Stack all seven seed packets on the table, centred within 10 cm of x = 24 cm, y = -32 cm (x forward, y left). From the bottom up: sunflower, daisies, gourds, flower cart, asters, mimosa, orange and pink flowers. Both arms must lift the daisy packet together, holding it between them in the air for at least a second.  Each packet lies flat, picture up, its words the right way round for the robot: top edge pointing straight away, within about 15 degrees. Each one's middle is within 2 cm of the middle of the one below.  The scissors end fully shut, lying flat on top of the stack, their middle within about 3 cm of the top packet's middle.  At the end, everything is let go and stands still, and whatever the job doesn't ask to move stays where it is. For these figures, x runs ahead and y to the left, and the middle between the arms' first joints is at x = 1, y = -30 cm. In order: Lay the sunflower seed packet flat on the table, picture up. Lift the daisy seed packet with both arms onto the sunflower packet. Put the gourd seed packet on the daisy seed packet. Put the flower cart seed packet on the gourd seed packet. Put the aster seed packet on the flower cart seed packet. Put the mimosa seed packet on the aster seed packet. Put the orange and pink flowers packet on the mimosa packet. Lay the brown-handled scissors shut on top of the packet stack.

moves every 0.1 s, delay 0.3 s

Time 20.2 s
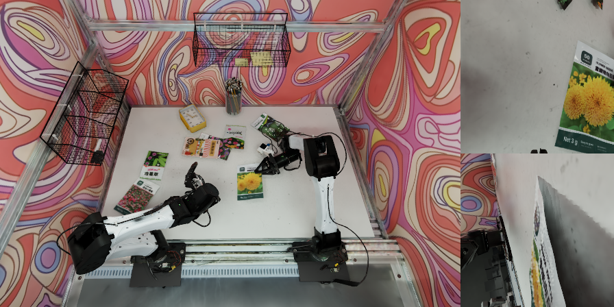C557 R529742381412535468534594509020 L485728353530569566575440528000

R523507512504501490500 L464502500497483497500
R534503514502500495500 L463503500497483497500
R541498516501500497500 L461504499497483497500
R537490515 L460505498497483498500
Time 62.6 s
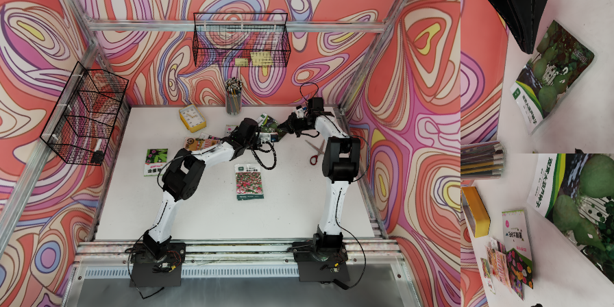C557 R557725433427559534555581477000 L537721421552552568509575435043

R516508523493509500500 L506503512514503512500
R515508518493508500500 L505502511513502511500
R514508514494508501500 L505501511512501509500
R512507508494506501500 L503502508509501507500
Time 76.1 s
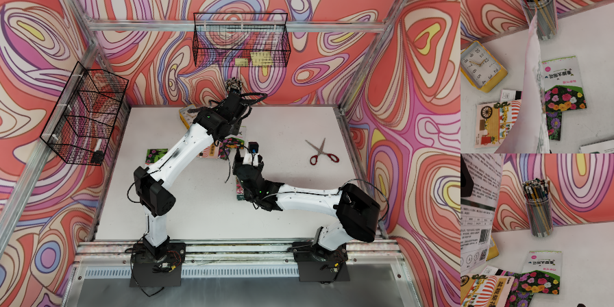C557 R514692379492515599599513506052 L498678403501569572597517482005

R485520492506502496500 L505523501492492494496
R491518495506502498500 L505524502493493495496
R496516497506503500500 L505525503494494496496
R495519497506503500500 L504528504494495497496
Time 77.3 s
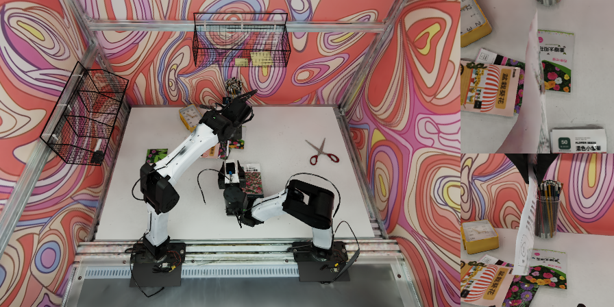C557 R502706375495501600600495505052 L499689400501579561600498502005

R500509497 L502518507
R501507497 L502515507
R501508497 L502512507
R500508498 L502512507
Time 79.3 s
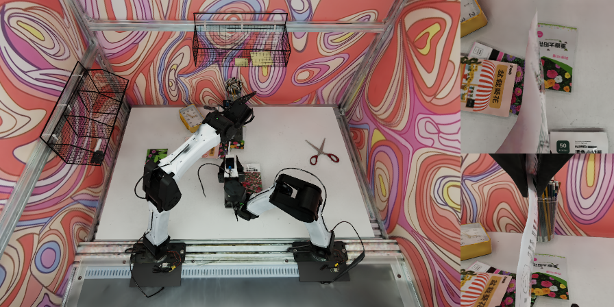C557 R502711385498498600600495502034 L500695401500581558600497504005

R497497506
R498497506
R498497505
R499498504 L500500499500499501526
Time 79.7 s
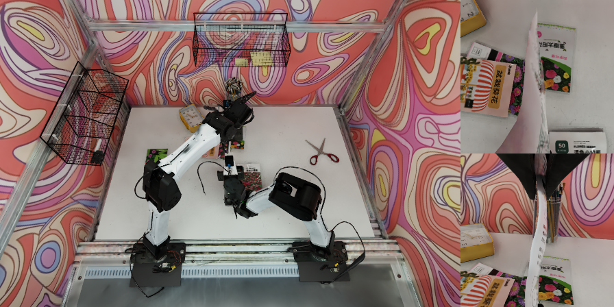C557 R501711386496498600600495504001 L500695401501581558600497503005

R499498503 L501501498500500501526
R500499502 L501501498500500501519
L500502499
hold
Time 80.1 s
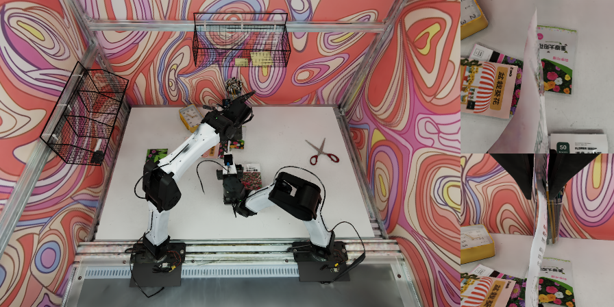C557 R501710387496498600600495504001 L500694402500581559600497504020

L500502499
L500494493
L500486487
L501474479
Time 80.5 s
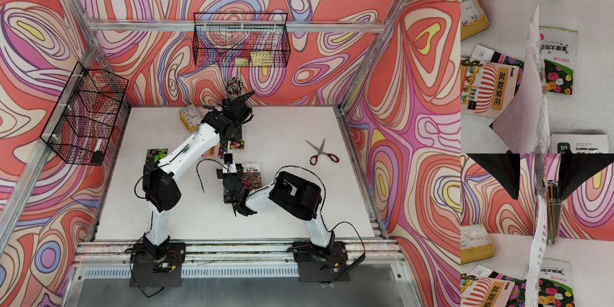C557 R501710388496499600600494504001 L499694402500581559600497504030

L500463475
L498468479
R503492497496498507500 L492477487500500499494
R505485496491497514500 L486486494500501500494
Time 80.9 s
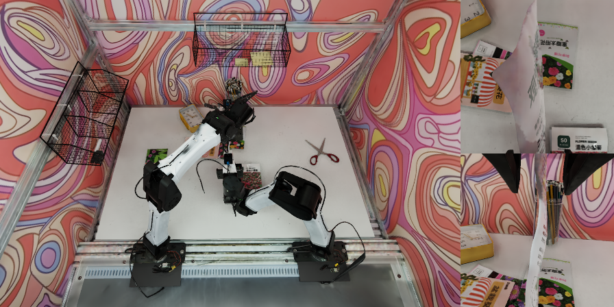C557 R501710388496499600600494504001 L500691399499581558600498504030

R509482492488496519500 L483490500501502499490
R512480489486495523500 L480492504503503498493
R514493486484495523500 L476496508503504497490
R519501485483497523500 L473500512504505498493
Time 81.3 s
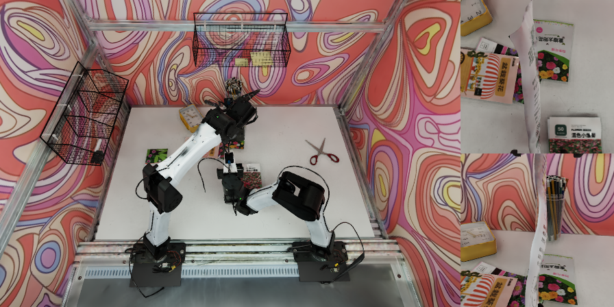C557 R501708387494503600600500506001 L500687395499582558600499503023

R526502484483500524500 L464504518505504500492
R532500484484502526500 L455506523506502502495
R536497484484505527500 L446507528507500503490
R541494485485508529500 L434508534510498507491
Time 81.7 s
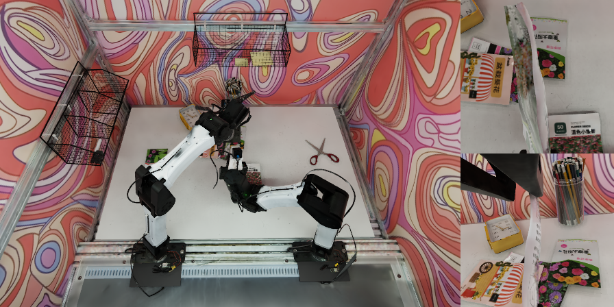C557 R501705383480517597597520517001 L499690395507582557600494496012

R539490493490511524500 L431501537512495511492
R537488500495515519500 L430493539514491516492
R535485506499518515499 L428487542516488519492
R535485507501518512499 L426487542516487521492
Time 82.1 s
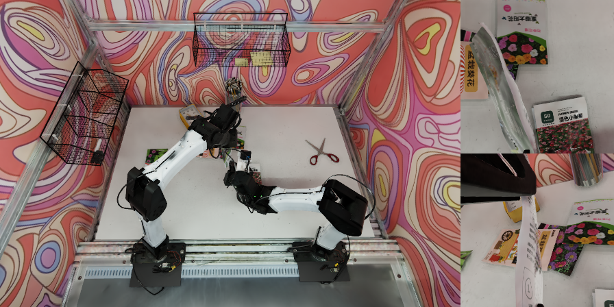C557 R502709375466531589590537522002 L501697393524584549597480486009

R535486507501518510499 L426488541516486521492
R535486508502518509499 L425488541516485521492
R536487508502518508499 L425488541516485520492
R536487508502518507499 L425487541516485520492
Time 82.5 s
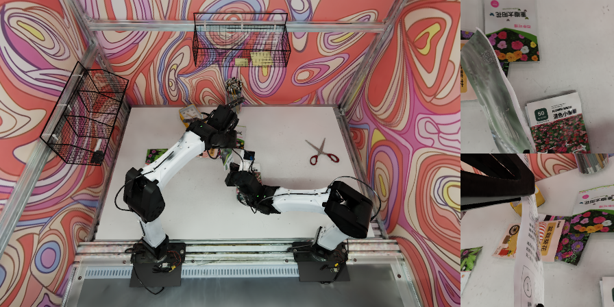C557 R503709374463533587587545520002 L501698393529583548596477483009

R536487508502517507499 L426487540515485520492
R536487508502517506499 L426486540515485521492
R536487508503518506499 L426486539515484521492
R536488508503518505499 L427486539515484520492
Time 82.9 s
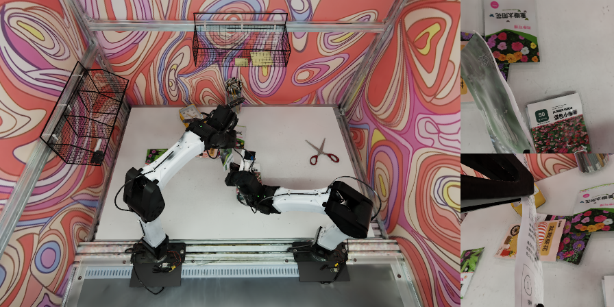C557 R502709374463533587586547520002 L501698393529583548596477482009

R537489508503518505499 L428486538515484520492
R500500500500500500499 L500500500500500500492
R500500500500500500500 L500500500500500500494
L506501495498502498500
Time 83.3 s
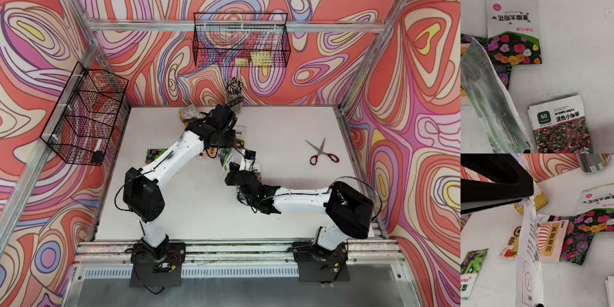C557 R502708374462532587585549520001 L500698394529583549596477482008

L507499496499502498500
L506499497499502498500
L506499498499502498500
L506498498500502498500
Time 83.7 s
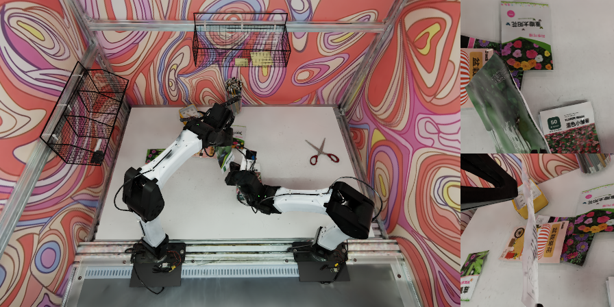C557 R502707374462531587585550519001 L497698396525583551597480485000

L506498499500502497500
L505497499500502497500
L504497500
L503497500
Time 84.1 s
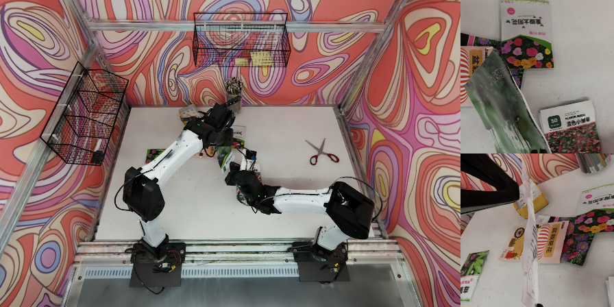C557 R502707374462531587585550519001 L497699396525583550597480485000

L502497501
L501497502
L500497502
L500497501
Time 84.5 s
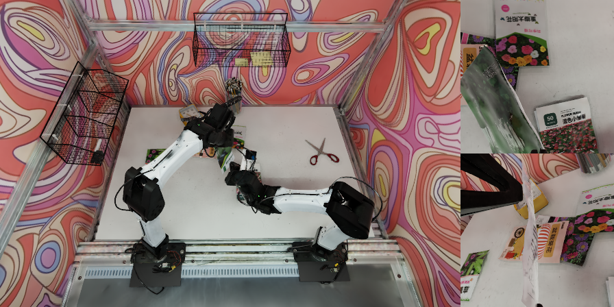C557 R502707374462531587585550519000 L498699395527583549596478484000

L500497501
L499498501
L499498500
L497492496
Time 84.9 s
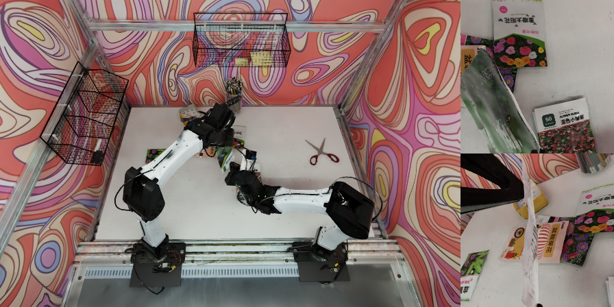C557 R502707374462531587585550519000 L499698395527583549596478484000

L495486492
L491474485
L487463478
L483455472
L482454469
L485471475
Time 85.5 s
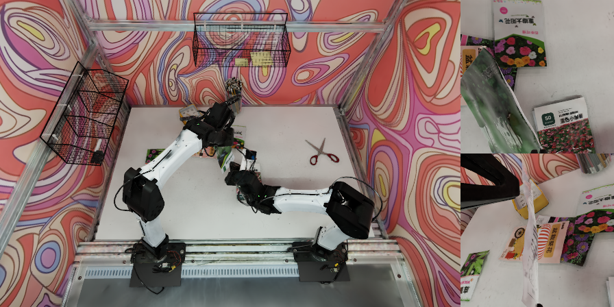C557 R502707374462531587585550519000 L498696394528583549596478483000

R504497498498502505500 L486496495500502503500
R507495496495503511500 L486518513501506505500
R509493494494504514500 L487526523502508505500
R514494491493505517500 L483528529503508505500
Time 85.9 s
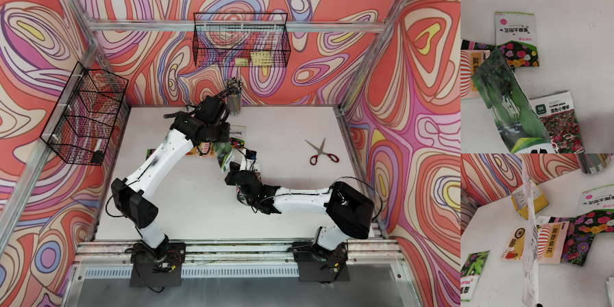C557 R502707374462531587585550519000 L495681389531579553595475482000

R518498487492505518500 L482530531504507505500
R521506485491505517500 L483534529503507505500
R522511484491505517500 L480536528502507505500
R522512483491505518500 L479535528503507504500
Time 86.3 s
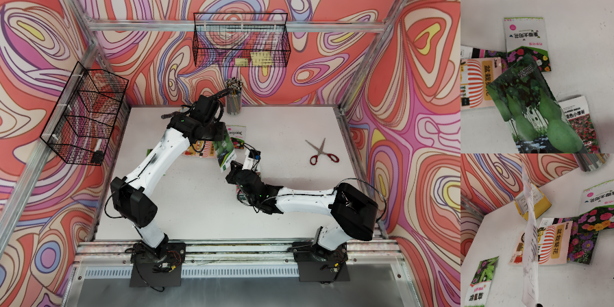C557 R504705374461530587578561514000 L490686395530579553595480477000

R521511484491505518500 L478534526503507504500
R522509483491505519500 L476534524503507504500
R523509482492505520500 L475535523503507504500
R523512481492505519500 L475534521503506504500
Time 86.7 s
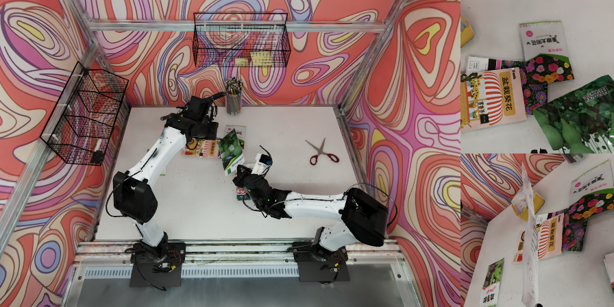C557 R511707370462532587569572504000 L483695403529579554595484473000

R522513481492505520500 L473535519503506504500
R520512482492505520500 L472535517503507504500
R519511483493505520500 L472534516503507504500
R518511484493505520500 L470536513502506504500
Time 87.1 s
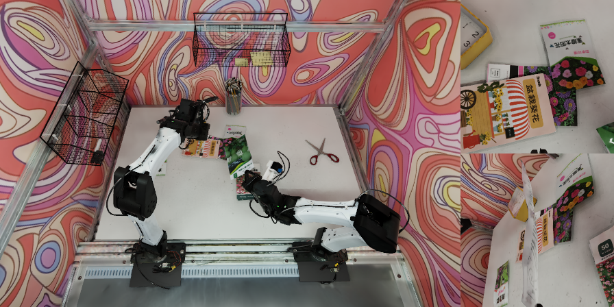C557 R518710366462532587556582494000 L474704410527579556595489469000

R518513484493505520500 L470537509501505504500
R517513486493505519500 L471536505500504504500
R513509489495504515500 L478529503500503503500
R510509490496504514500 L482525502500503502500
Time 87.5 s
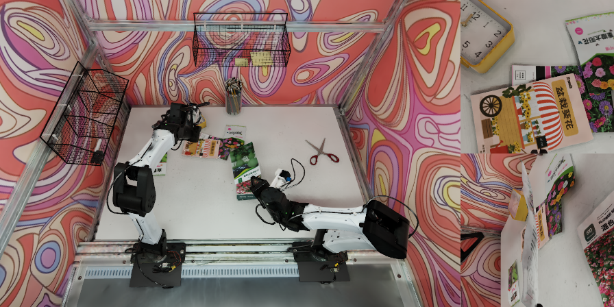C557 R524714362461532586541590486000 L464712414526578557594493466000

R508510491496503512500 L484523500500503501500
R508512491496503510500 L484524499499503501500
R508510493497503509500 L485524498498502501500
R507507493498502509500 L488522497498502501500
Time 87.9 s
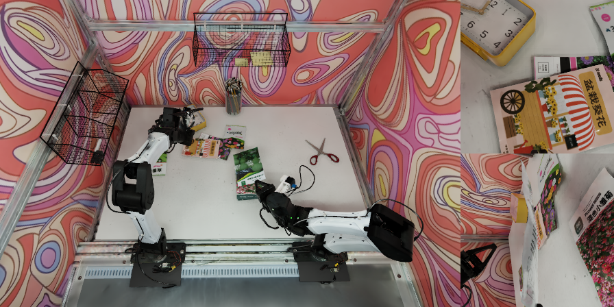C557 R527717359460531586528594479000 L457719416524578558594497465000

R506507494498501507500 L491520497498502500500
R506506494498501506500 L491519496497502500500
R505506494498501506500 L491518497497502500500
R505507493498501506500 L491519496497502500500
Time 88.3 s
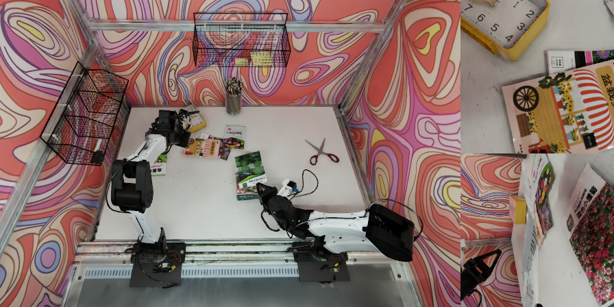C557 R529720358460531586521595475000 L452722416524578558594498465000

R506508493498501505500 L492520495497502500500
R505506494499500504500 L494519494497501500500
R504505495 L496516495497501500500
R503504495 L498514495497501500500
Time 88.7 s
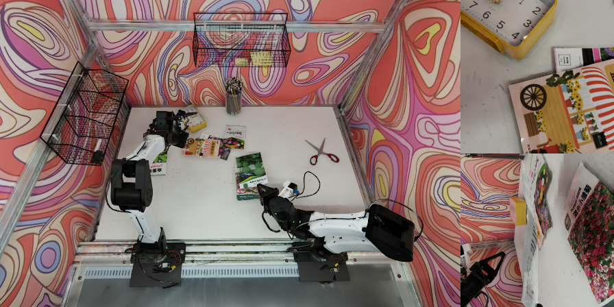C557 R530721357460531586517595474000 L450724417524578558593499464000

R503503496 L498513496497501500500
R504504495 L498513495497501500500
R503504496 L498513495497501500500
R501501498 L498512495497501499500
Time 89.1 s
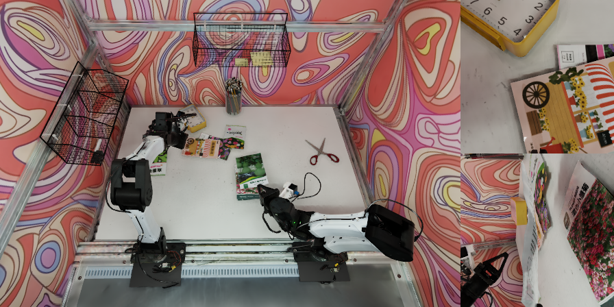C557 R530721357459531586515595473000 L449725416523578558593499464000

L498508497
L499503499
hold
hold
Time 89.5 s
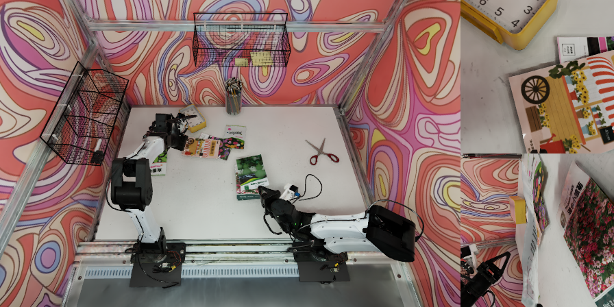C557 R531722356459530586514595473000 L449728415524579556593498463000

hold
hold
R497502500504504505500
R494504500509509511500
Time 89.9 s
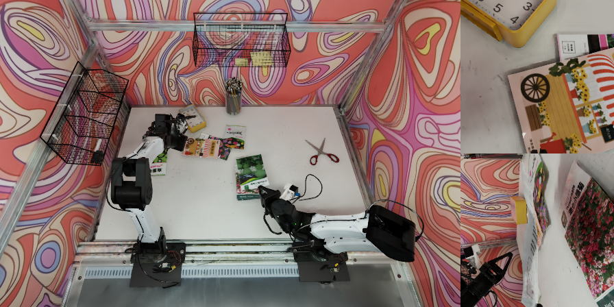C557 R531722356459530586513595473000 L449728415525579556593497463000

R492513497511511513500
R492516496512513515500
R495508498509509512500
R496501501506505509500
R497494505496501505520
